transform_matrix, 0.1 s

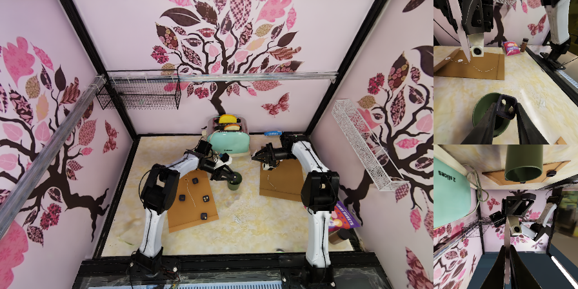R 446 -97 210, -9 98 -19, -100 -9 0, 9. L 383 10 133, -16 -93 -34, -98 13 12, 32. Camera -85 39 907, 65 5 -76, 8 -100 0
right matrix: 0.016 -0.996 -0.089 0.446 -0.193 -0.091 0.977 -0.097 -0.981 0.001 -0.194 0.210; gripper: 0.009
left matrix: 0.069 -0.984 -0.163 0.383 -0.351 0.129 -0.928 0.010 0.934 0.122 -0.336 0.133; gripper: 0.032

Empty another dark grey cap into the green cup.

right matrix: 0.003 -0.998 -0.057 0.453 -0.194 -0.056 0.979 -0.112 -0.981 0.008 -0.194 0.211; gripper: 0.000
left matrix: 0.070 -0.994 -0.088 0.393 -0.364 0.057 -0.930 0.009 0.929 0.098 -0.357 0.134; gripper: 0.020
